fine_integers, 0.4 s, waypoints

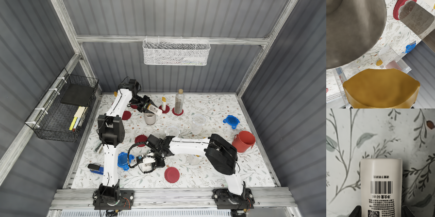R 163 115 26, -12 37 -92, 97 23 -3, 41. L 452 110 172, -1 -75 -66, 66 -50 56, 41. Camera -125 66 893, 63 -2 -78, -1 -100 1
16270,11461,2598,-17385,-21896,-3166,4087,45185,10990,17236,21710,8127,-3853,4106

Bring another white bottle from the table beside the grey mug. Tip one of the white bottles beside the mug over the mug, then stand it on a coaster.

16384,11974,1684,-17186,-21821,-3548,3911,45046,10998,17683,21710,8123,-3748,2910
